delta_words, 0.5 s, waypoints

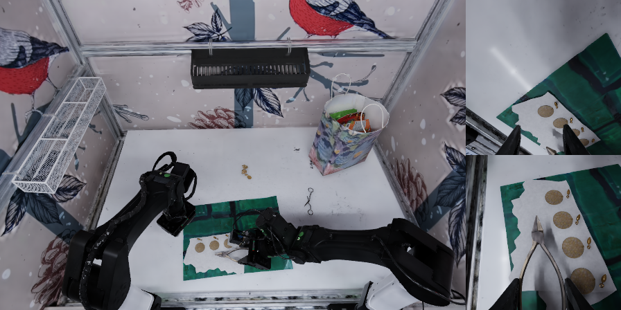R 23 831 291, -68 73 7, 12 2 99, 47. L -169 786 358, 0 100 -1, 57 1 82, 43. Camera 886, -1 77 64, 100 1 0

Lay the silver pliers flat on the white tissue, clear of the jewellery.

R left 14 down 15 near 3 tipaway 1 ccw 4 tipleft 2 close 6 L left 51 up 14 near 12 cw 4 tipright 1 open 7
